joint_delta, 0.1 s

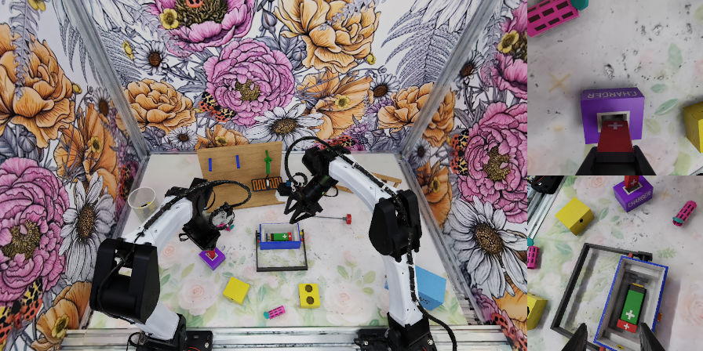R joints 24 127 114 -84 -45 -83, 323 -25 150, -35 61 -71, 93 33 -18, 39. L joints -11 90 63 -62 8 31, 259 230 89, -1 -13 -99, -67 -73 10, 26. Camera -134 67 880, 65 -1 -76, -1 -100 0

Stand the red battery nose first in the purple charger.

R500500500500500500501 L498504495511505493489
